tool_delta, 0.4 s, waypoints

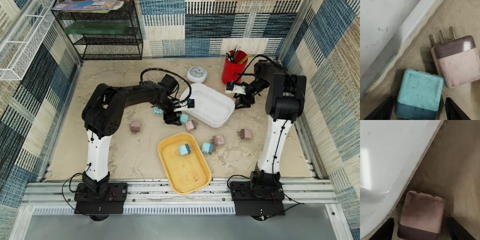R 261 838 606, -46 89 4, 11 1 99, 64. L -20 840 517, 46 89 -1, 1 -1 -100, 64. Camera 860, -2 86 52, 100 2 0

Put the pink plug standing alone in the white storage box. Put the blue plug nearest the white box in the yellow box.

R499501497500500500458 L500502496500500500458
